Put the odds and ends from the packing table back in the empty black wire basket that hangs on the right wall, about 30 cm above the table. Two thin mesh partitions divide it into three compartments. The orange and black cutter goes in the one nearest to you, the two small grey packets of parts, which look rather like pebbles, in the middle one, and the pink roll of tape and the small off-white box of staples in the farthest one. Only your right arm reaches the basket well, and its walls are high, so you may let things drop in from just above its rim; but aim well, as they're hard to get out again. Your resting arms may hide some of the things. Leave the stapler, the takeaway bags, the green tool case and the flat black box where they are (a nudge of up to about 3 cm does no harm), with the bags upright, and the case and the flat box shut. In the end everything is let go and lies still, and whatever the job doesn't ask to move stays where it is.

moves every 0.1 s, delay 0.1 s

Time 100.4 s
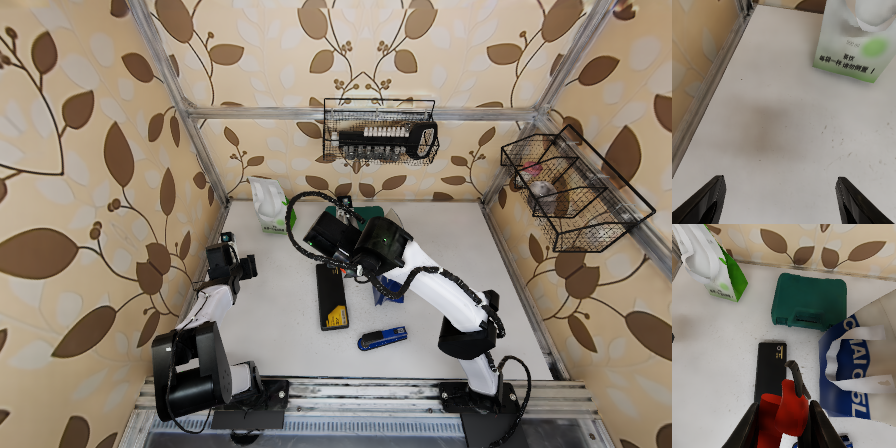C551 R512634349495567574599496511034 L423695369486566574598499519080

R582438509522517497490
R586447511520519496490
R589455512518521495490
R590458510516522495490
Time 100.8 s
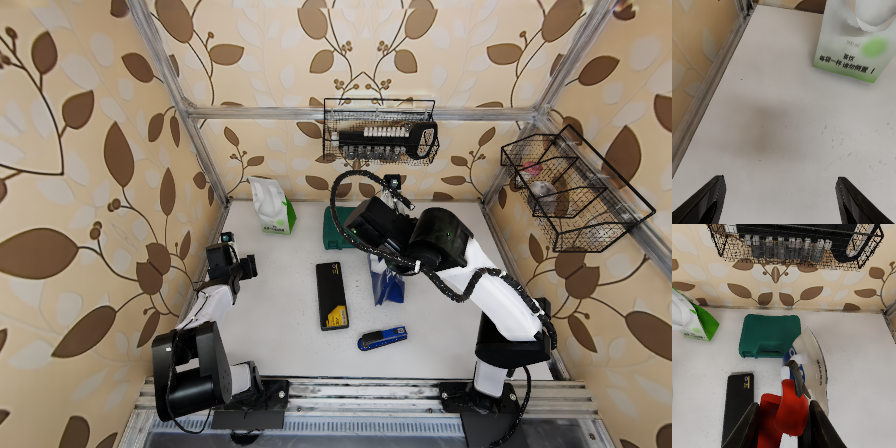C551 R536618351509552585600492494034 L423695369486566574598499519080

R590461508515523496490
R590464507513523496490
R591468506512523495490
R590469506512521495490
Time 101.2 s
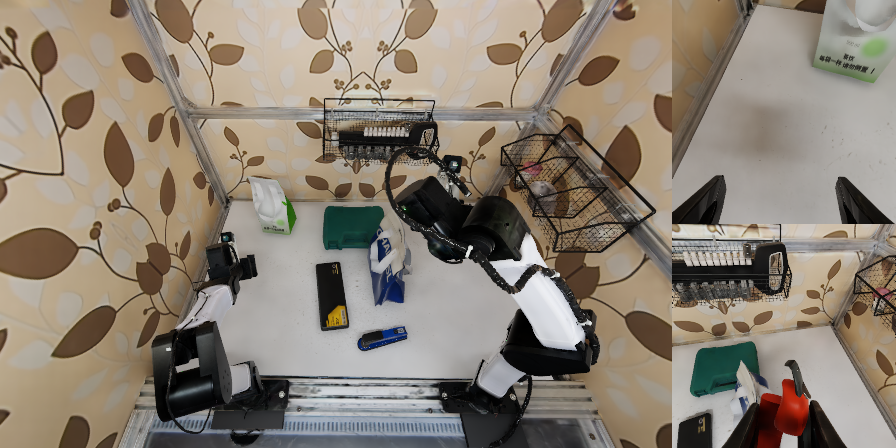C551 R564607355532542585595491470034 L423695369486566574598499519080

R587470506513520496490
R584468506514519497490
R581468508515518498490
R579470510514517498490
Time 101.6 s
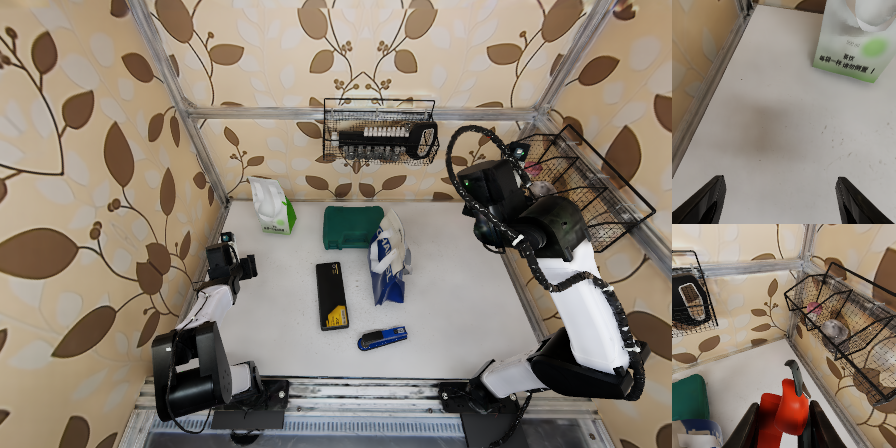C551 R596601356555533577583489446034 L423695369486566574598499519080

R576477512513515498490
R573480514513513499490
R568487514511510499490
R564490515511508500490
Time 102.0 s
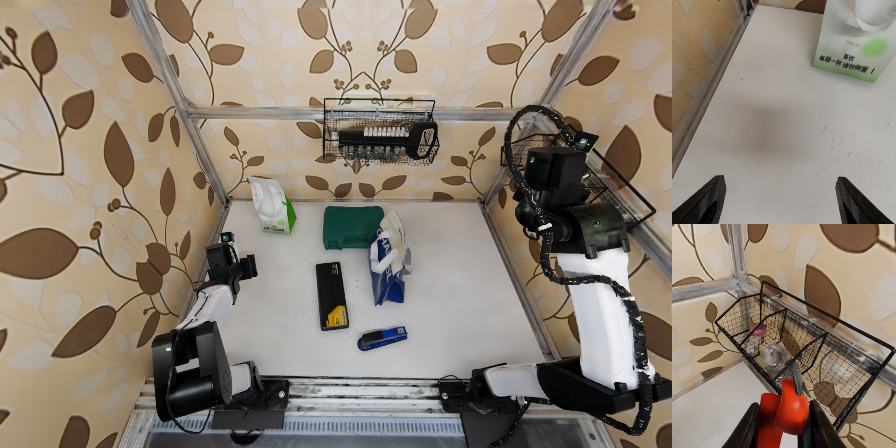C551 R625599357574527562566489426034 L423695369486566574598499519080

R554496514510506500490
R547501514510504500490
R537505515508502500490
R532506515507501500490
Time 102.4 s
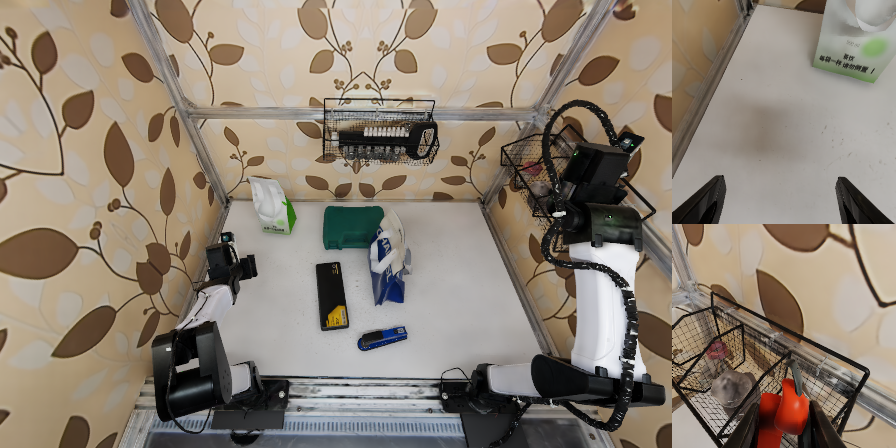C551 R645602357581526552556491418034 L423695369486566574598499519080

R523502514507500500490
R517499512507499500490
R508496510507498500490
R503495508507498499490
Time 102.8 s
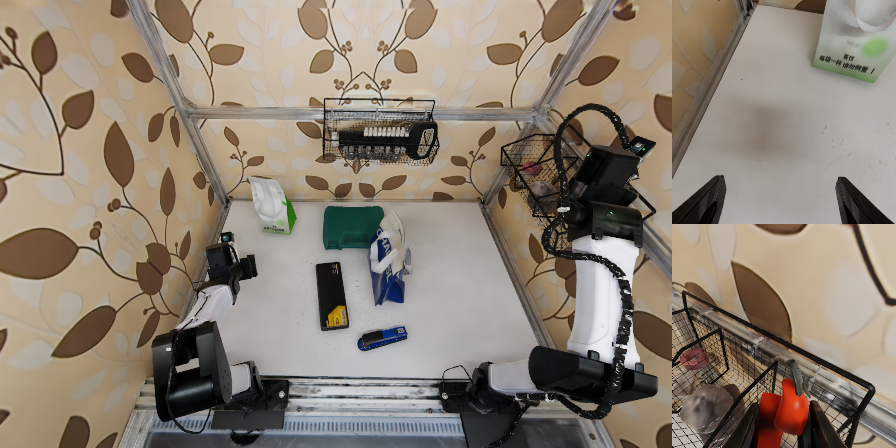C551 R652605359583527550553492416034 L423695369486566574598499519080

R499494507507497499490
R499494506506497499490
R499493505506498499490
R499493504506498499490
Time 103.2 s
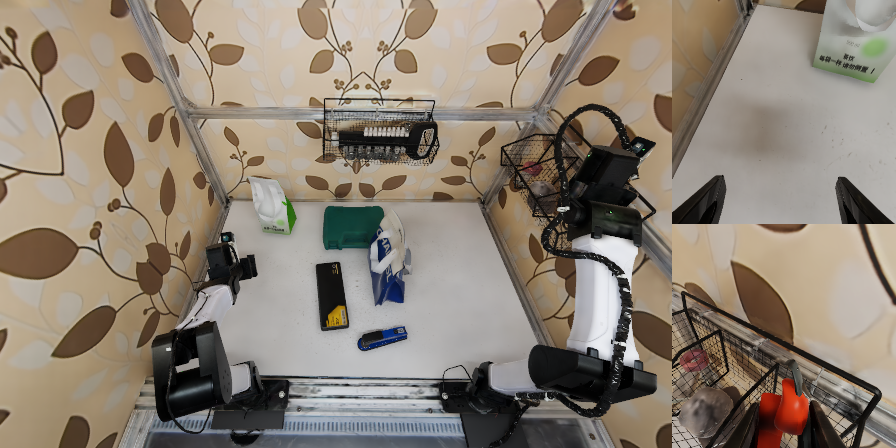C551 R652605360582526551554492416034 L423695369486566574598499519080

R499493503506498499490
R499494501505499500490
R499492499504499499490
R499492497503500499490
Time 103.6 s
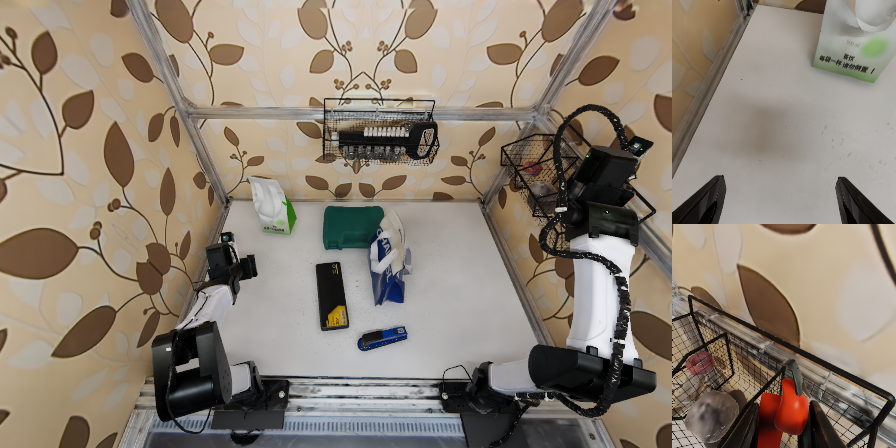C551 R652605362581524553556495417034 L423695369486566574598499519080

R499494496
R499497497
hold
hold
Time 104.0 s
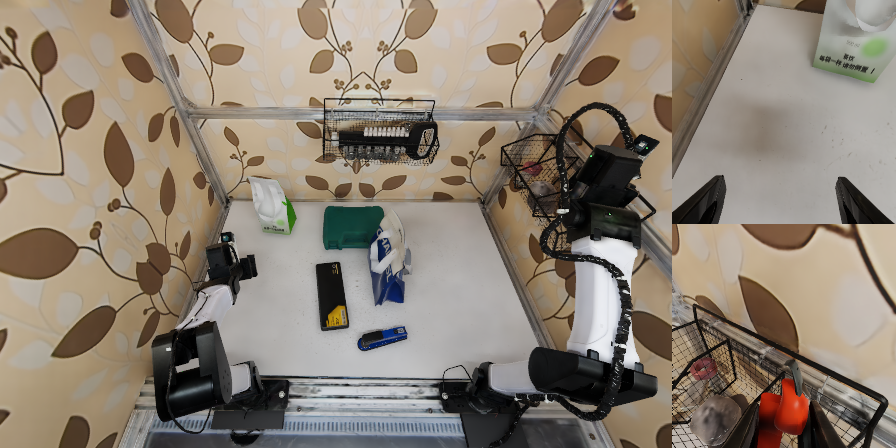C551 R652603361581522554556496417034 L423695369486566574598499519080

R500502500
hold
R500502500
hold
R500502500
hold
R500502500
R501502500
R501502500499501501530
R501502500499500501530
R500502500499500501526
hold
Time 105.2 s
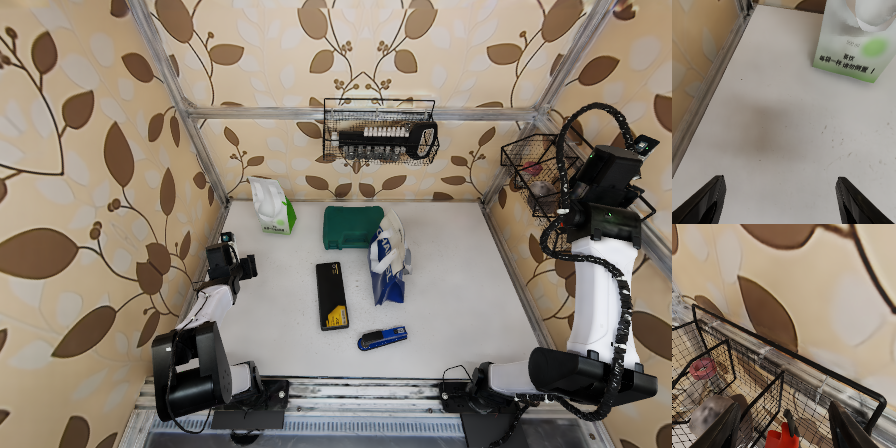C551 R652603361582523553555496417063 L423695369486566574598499519080

hold
hold
hold
R489500502500498501500
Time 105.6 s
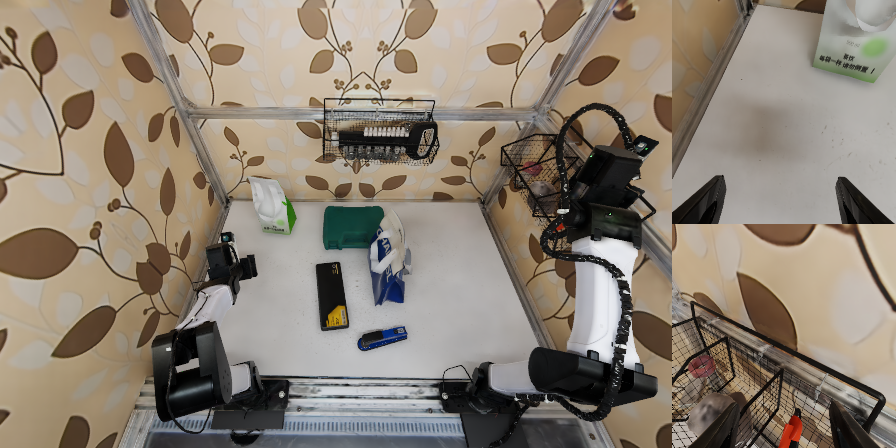C551 R652603361581523553555496417063 L423695369486566574598499519080

R478501503500495501500
R456505505498490502500
R437508505498486503500
R425514505498483504507
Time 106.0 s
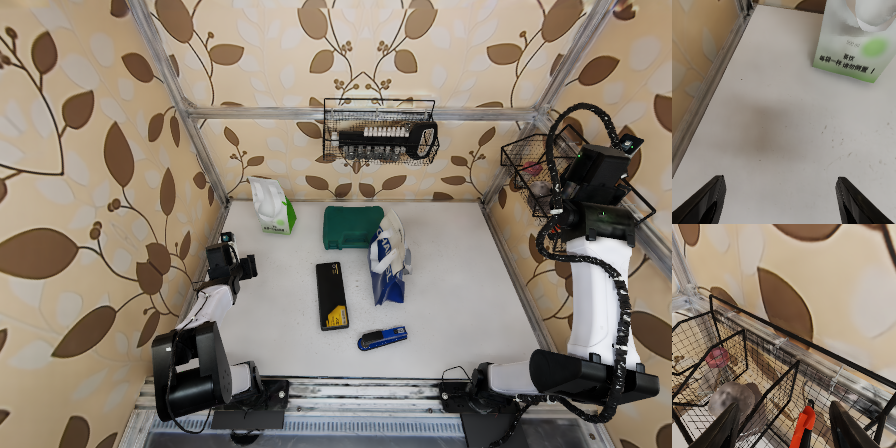C551 R640604365575526561564495423063 L423695369486566574598499519080

R424520504497482504507
R428530509496482503510
R430537514496481502507
R435541518497482502510
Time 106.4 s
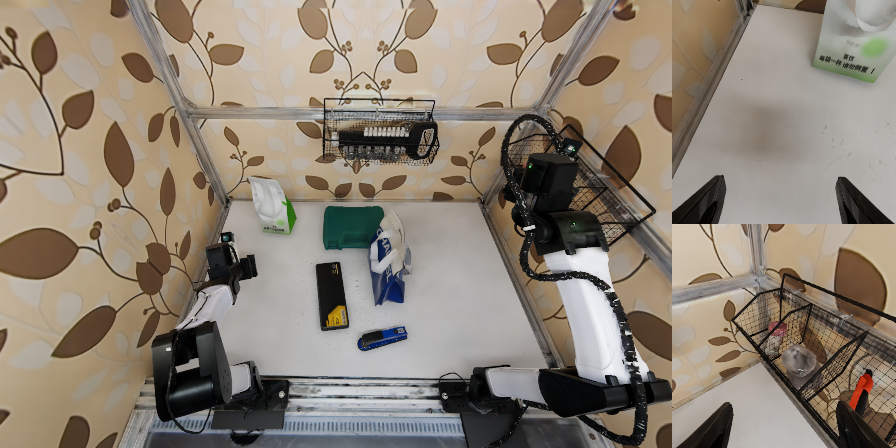C551 R613611369557531576581494441075 L423695369486566574598499519080

R439536520500482502507
R448528520504483503509
R452523520505483503506
R459518518506485503507
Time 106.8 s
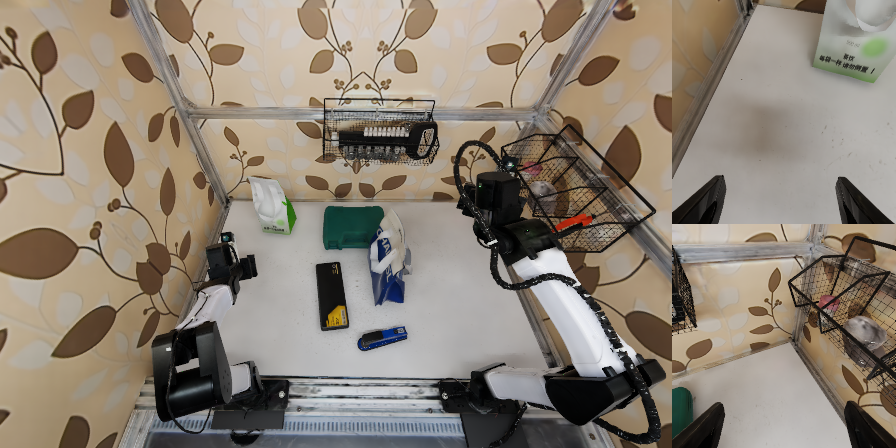C551 R596625375543535583590492457087 L423695369486566574598499519080

R462513517506485503500
R469509514505488502500
R474508512504489501500
R482505509503492501500
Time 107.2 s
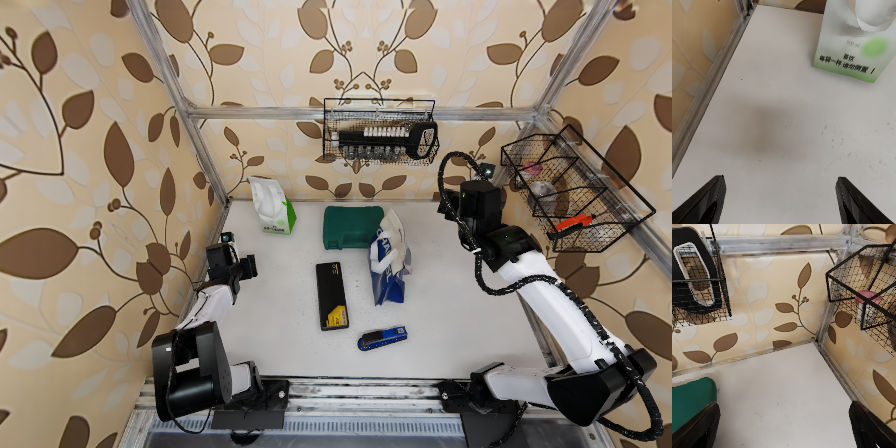C551 R588629379533532589594496467091 L423695369486566574598499519080

R487506507501494500500
R490505505500496500500
R492506503500496499500
R492505503500496499500
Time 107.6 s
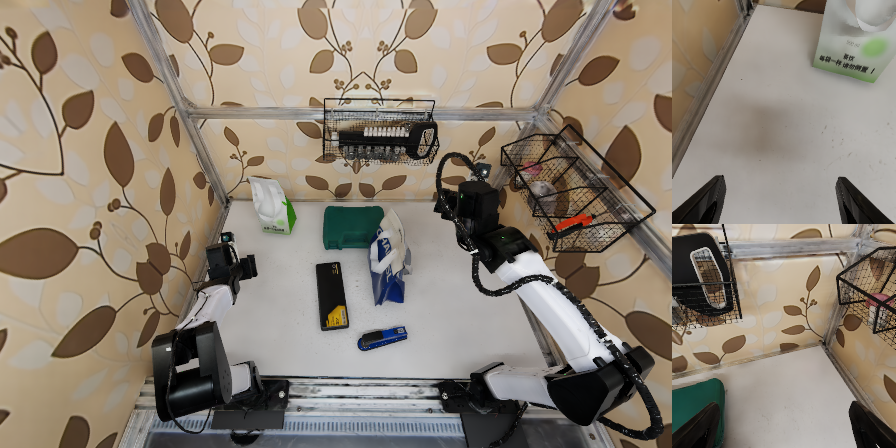C551 R586629380531532590595497468091 L423695369486566574598499519080

R492505502500496499500
R494504502
R496503501
R498501500
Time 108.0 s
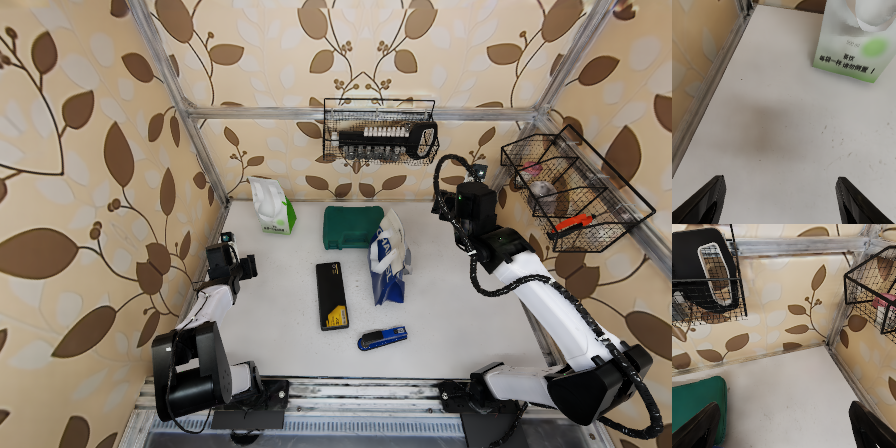C551 R584630380528531591596496471091 L423695369486566574598499519080

hold
hold
hold
hold
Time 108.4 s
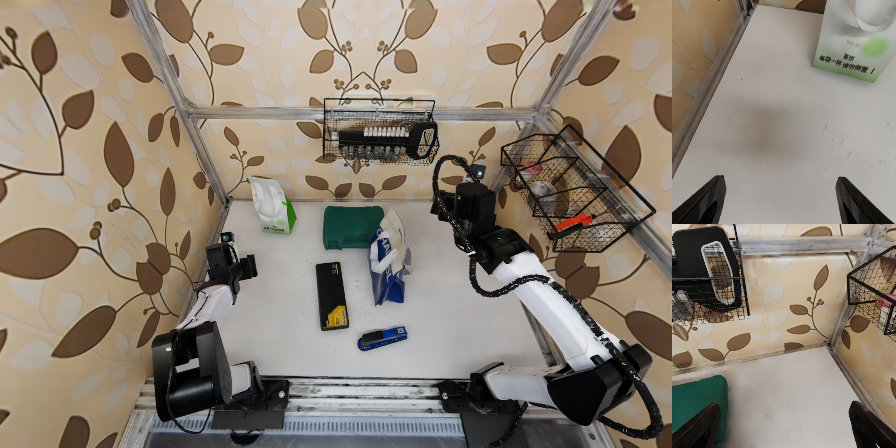C551 R584630380528531591596496472091 L423695369486566574598499519080

hold
hold
hold
hold
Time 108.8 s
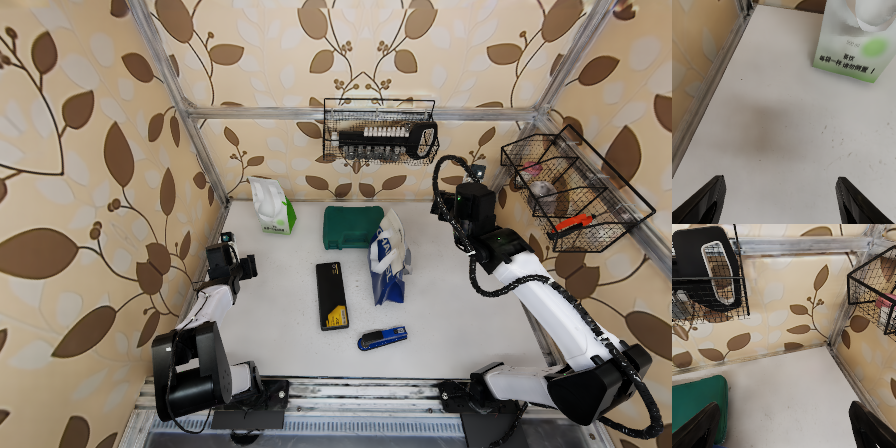C551 R584630380528531591596496472091 L423695369486566574598499519080

hold
hold
hold
hold
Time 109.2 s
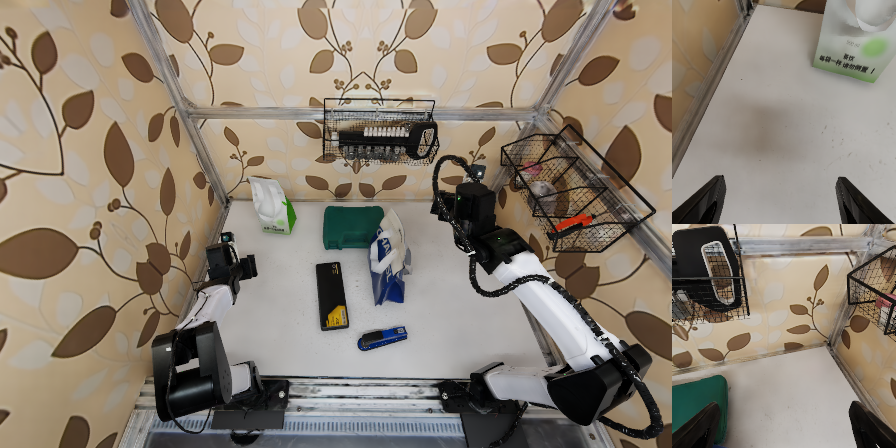C551 R584630380528531591596496472091 L423695369486566574598499519080

hold
hold
hold
hold
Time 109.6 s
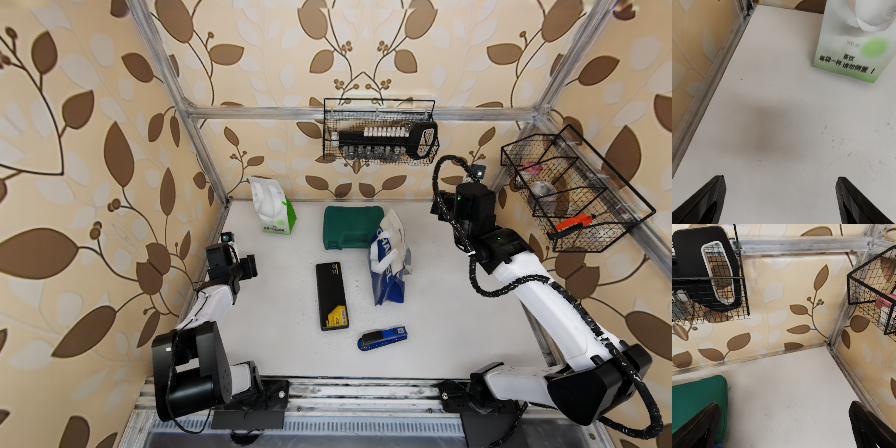C551 R584630380528531591596496472091 L423695369486566574598499519080

done
